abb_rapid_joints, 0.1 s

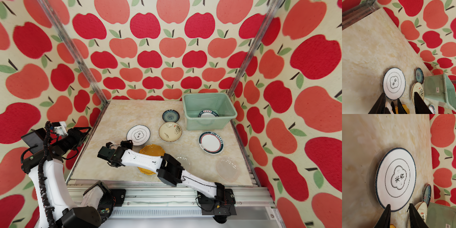R joints 74 152 143 -59 50 -13, 279 213 88, 80 2 -60, 58 -25 77, 27. L joints 43 53 57 -45 43 -26, 263 385 266, 86 -14 -49, 32 -60 73, 40. Camera -53 -54 793, 63 0 -77, 0 -100 0
T_ROB_R: MoveAbsJ [74.4,152.0,143.2,-58.6,50.1,-13.1], vmax, fine, tool0;
T_ROB_R: g_MoveTo 27.1;
T_ROB_L: MoveAbsJ [42.7,53.4,56.5,-45.4,43.2,-25.6], vmax, fine, tool0;
T_ROB_L: g_MoveTo 40.0;

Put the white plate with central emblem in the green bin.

T_ROB_R: MoveAbsJ [75.2,156.0,144.4,-57.3,50.6,-14.9], vmax, fine, tool0;
T_ROB_R: g_MoveTo 25.7;
T_ROB_L: g_MoveTo 40.3;
